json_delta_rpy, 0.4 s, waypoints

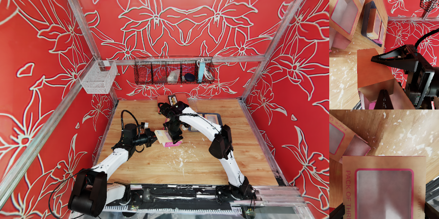R 286 32 150, -8 18 -98, -91 -41 0, 90. L 283 100 179, 36 -89 -28, 13 -24 96, 0. Camera -135 55 868, 67 1 -74, -3 -100 -4

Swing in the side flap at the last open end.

{"right": {"position": {"x": -0.2, "y": -0.2, "z": 0.1}, "grip": 0.93}, "left": {"position": {"x": -1.1, "y": 0.5, "z": -8.3}, "rotation": {"roll": 0.3, "pitch": 0.6, "yaw": 1.0}}}
